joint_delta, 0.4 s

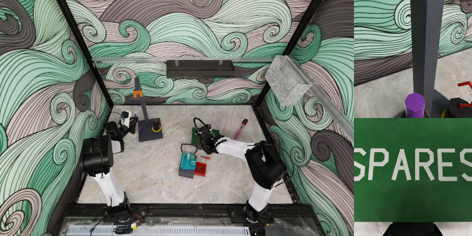R joints 35 105 62 -22 21 37, 369 -122 44, 54 -7 -84, -12 -99 1, 34. L joints 14 111 47 57 41 6, 487 309 148, 88 -46 -9, -46 -89 -3, 13. Camera -123 49 879, 64 1 -77, 0 -100 0

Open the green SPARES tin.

R485479574421499483498 L496479513454496498487
